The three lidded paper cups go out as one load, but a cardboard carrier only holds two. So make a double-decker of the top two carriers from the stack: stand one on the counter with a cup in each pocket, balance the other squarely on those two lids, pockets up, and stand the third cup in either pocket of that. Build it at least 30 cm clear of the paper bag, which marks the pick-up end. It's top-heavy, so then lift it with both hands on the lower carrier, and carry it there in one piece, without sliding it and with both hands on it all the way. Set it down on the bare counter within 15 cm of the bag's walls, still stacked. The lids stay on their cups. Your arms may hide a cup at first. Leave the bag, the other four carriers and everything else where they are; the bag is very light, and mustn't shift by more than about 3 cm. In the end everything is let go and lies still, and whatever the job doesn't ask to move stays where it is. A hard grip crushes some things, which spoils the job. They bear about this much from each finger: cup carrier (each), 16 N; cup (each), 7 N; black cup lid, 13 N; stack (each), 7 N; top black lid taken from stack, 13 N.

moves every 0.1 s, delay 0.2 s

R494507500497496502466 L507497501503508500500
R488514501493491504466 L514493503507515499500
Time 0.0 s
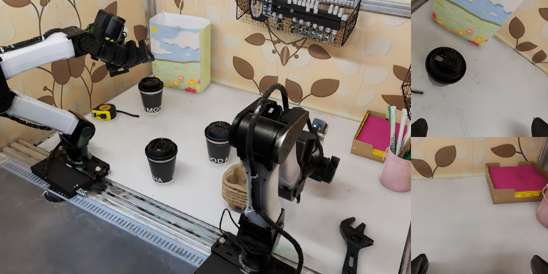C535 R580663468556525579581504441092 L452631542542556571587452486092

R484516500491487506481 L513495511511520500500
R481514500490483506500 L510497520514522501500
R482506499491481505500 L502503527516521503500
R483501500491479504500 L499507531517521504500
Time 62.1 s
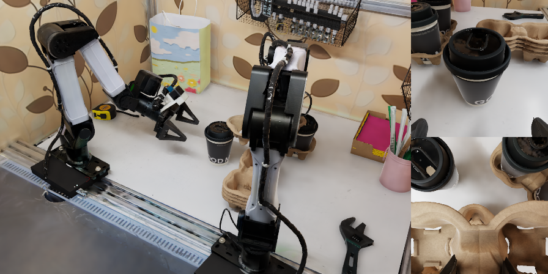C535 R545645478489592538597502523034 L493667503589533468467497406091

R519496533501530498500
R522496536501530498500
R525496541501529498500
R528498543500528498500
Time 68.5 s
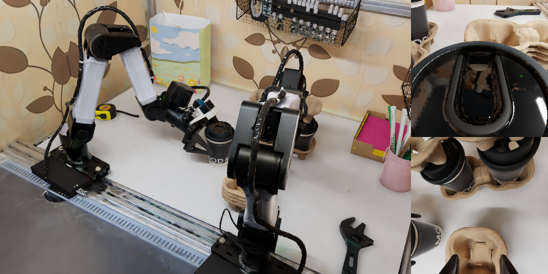C535 R550654471509574567581533452035 L514675495584533457455498411091

R519491507527498512500
R527491521523497512500
R529492527521496511500
R528490530519495510500
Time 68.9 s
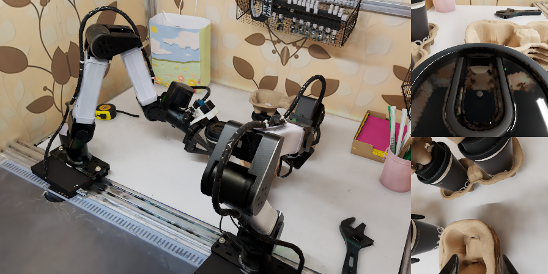C535 R557661466504563577571553453035 L514675495584533457455498411091

R529491530518496510500
R530490530517496510500
R533487531517497509500
R536486531516497508500
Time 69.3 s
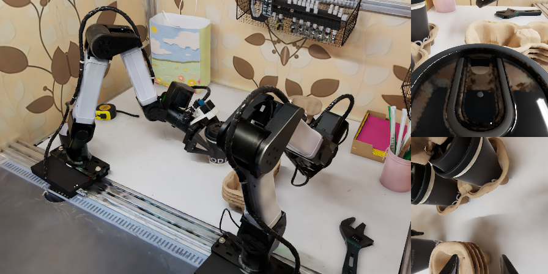C535 R565669471495558581559567455035 L514675495584533457455498411091

R537488531515497508500
R536491528513497508500
R525488522512497504500
R521486519511497503500
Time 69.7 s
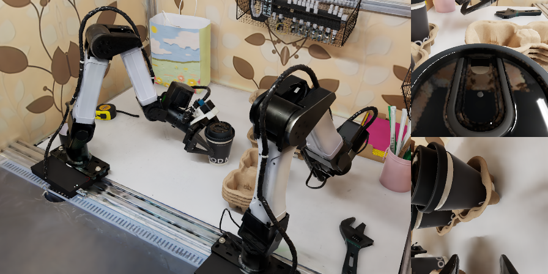C535 R577673478489552585547578458035 L514675495584533457455498411091

R519486518510497502500
R522488518509497502500
R520489516508498501500
R515489513508498501500
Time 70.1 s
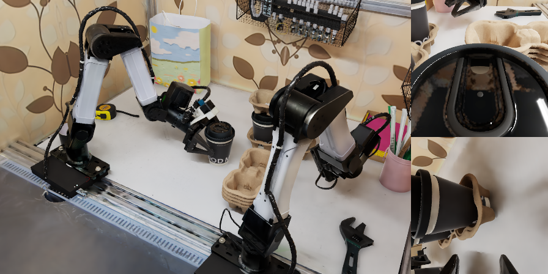C535 R582675481486548587542582461035 L514675495584533457455498411091

R513488512508497500500
R510486510507497499500
R511486510507497499500
R510486511507497499500
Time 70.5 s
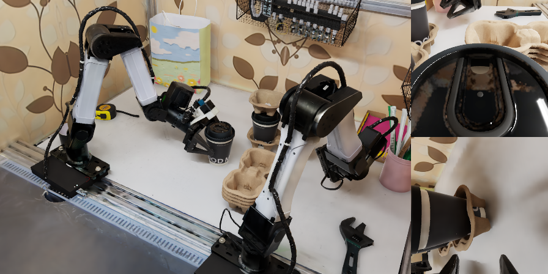C535 R585677483485546587539584462035 L514675495584533457455498411091

R511489511506498500500
R511490510506498500500
R510488509506498499500
R508486508506498498500
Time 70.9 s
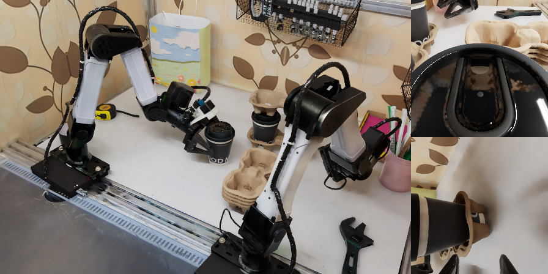C535 R587677484484545588537585463035 L514675495584533457455498411091

R506485507506498497500
R505485507506497497500
R505485507506497497500
R505486507506497497500
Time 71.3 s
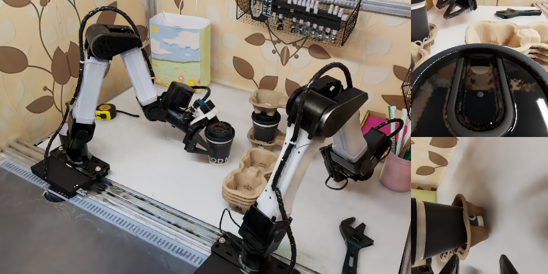C535 R588678485484545588536585463035 L514675495584533457455498411091

R504488505505498498500
R502493503503499498500
R501497501
hold
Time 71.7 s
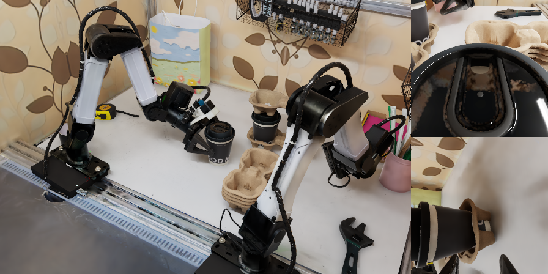C535 R589674486483541589539586468035 L514675495584533457455498411091

hold
hold
hold
L500500500499501500483
L500500500499501500483
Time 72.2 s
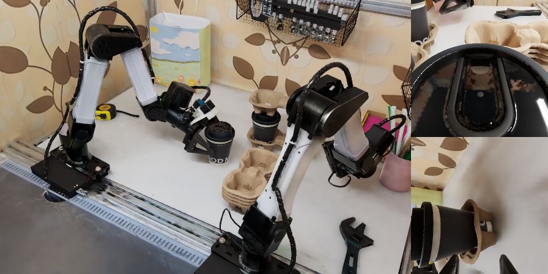C535 R589674487483541590539586468035 L514675495584533457455498411091

L500500499500501500491
L499499498
L499499498
hold
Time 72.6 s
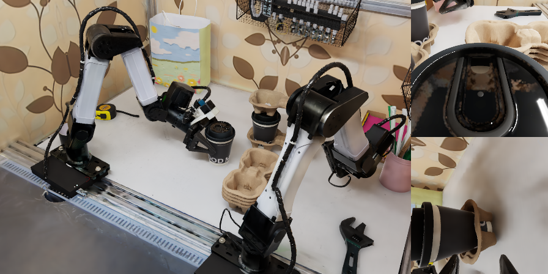C535 R589674487483541590539586468035 L514675495584533457455498411076

L499497499
L499494499
L499483499500500499500
L499471499
L500453500
L501438501
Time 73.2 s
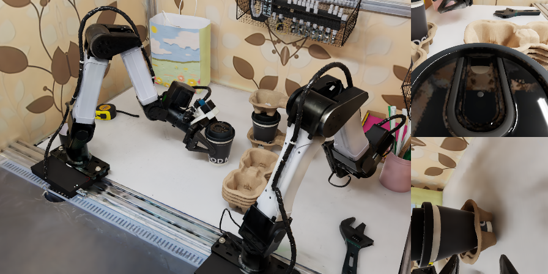C535 R589674487483541590539586468035 L514674495583534456455496411076

L501436501
L499443500500500501500
L496464498498500504500
L495479498498500506500
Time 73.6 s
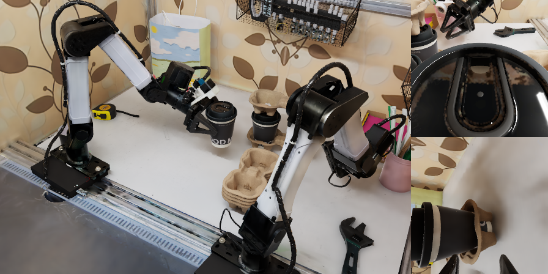C535 R589674487483541590539586468035 L516653496585530457454501411076

L495492498498500505500
L496495499
L498492499
L500489500
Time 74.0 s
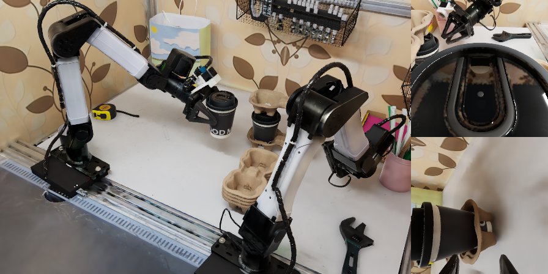C535 R589674487483541590539586468035 L515651495583535456454495411076

L501488500502500497500
L501487501502500496500
L501487501502500496500
L501490501501500497500
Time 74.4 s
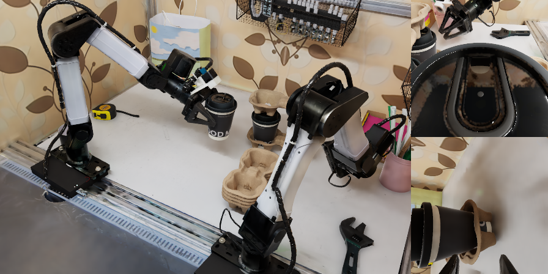C535 R589674487483541590539586468035 L514651495582535456454495411076

L501495500
hold
hold
hold
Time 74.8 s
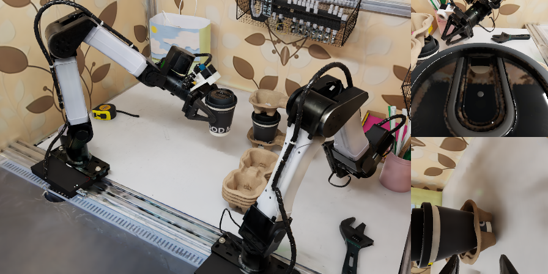C535 R589674487483541590539586468035 L514648495583534456454497411076

L502500504499495503500
L504500507498490507500
L509486509498485507500
L514472509499482506500
L519457508500481503500
L523449510501480501500
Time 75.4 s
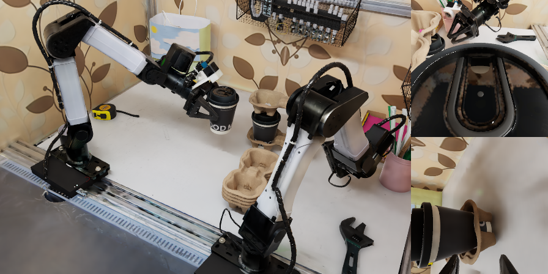C535 R589674487483541590539586468035 L517644496586536463462495408076

L528455515500480501500
L531463521499480502500
L534481528498480503500
L537499532498481505500
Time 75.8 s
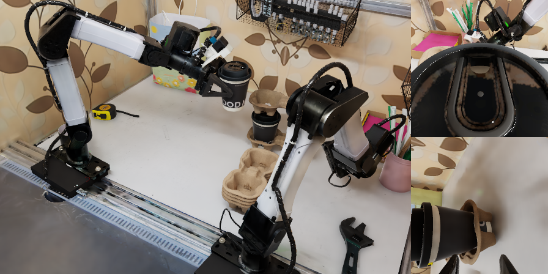C535 R589674487483541590539586468035 L526622498592530476475500403076

L533514529497484507500
L533518530497485506500
L534513530498486504500
L533509529499487502500
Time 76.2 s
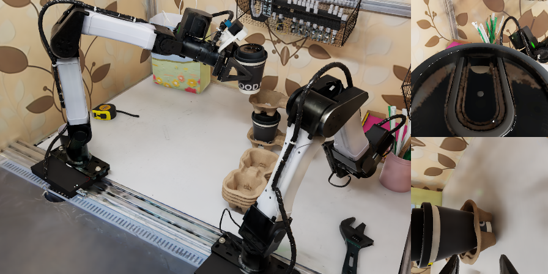C535 R589674487483541590539586468035 L537619506594531489488499401076

L533512529499488501500
L532517528499489500500
L527527524499491500500
L521534519500492500500
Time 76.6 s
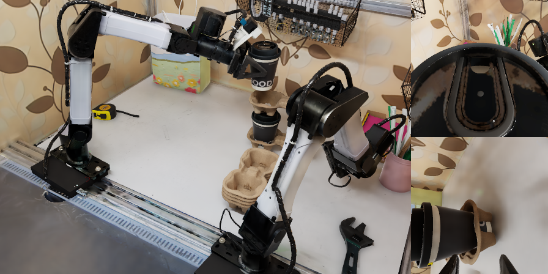C535 R589674487483541590539586468035 L547619511595531495495499400076

L512538514500493500500
L506537512500494501500
L503539509499495502500
L503532508499496502500
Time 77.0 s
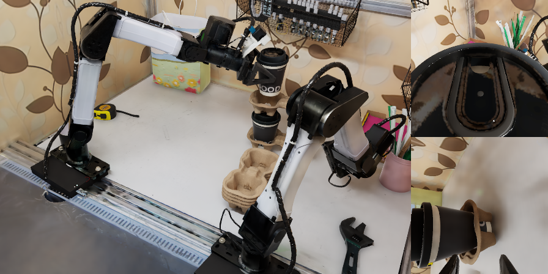C535 R589674487483541590539586468035 L551627514595530499499500400076

L502530508499496502500
L501529508499496503500
L501530508498496503500
L501532508498496504500
